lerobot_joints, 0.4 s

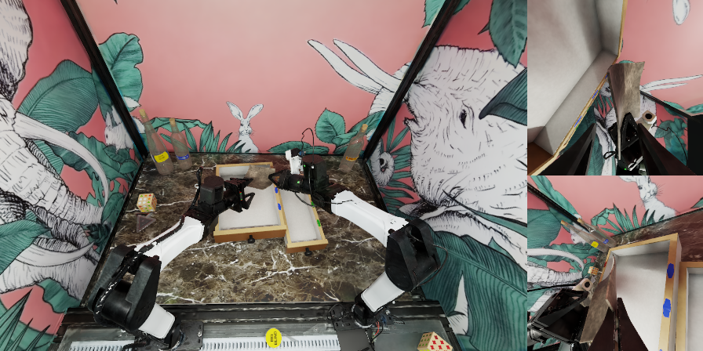R joints 24 94 68 0 -24 39, 425 -44 230, 60 70 -40, 28 -65 -71, 2. L joints -25 91 55 18 21 -107, 397 36 212, 63 -72 -29, 48 6 88, 55. Camera -96 69 869, 64 -10 -77, -10 -99 5
{"right_j1.pos": 24.2, "right_j2.pos": 94.2, "right_j3.pos": 68.5, "right_j4.pos": 0.1, "right_j5.pos": -24.2, "right_j6.pos": 39.4, "right_grip.pos": 2, "left_j1.pos": -25.4, "left_j2.pos": 91.0, "left_j3.pos": 54.7, "left_j4.pos": 17.8, "left_j5.pos": 20.8, "left_j6.pos": -106.5, "left_grip.pos": 58}

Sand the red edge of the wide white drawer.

{"right_j1.pos": 24.2, "right_j2.pos": 94.2, "right_j3.pos": 68.5, "right_j4.pos": 0.1, "right_j5.pos": -24.2, "right_j6.pos": 39.4, "right_grip.pos": 0, "left_j1.pos": -26.3, "left_j2.pos": 92.4, "left_j3.pos": 55.2, "left_j4.pos": 20.2, "left_j5.pos": 20.2, "left_j6.pos": -107.5, "left_grip.pos": 59}
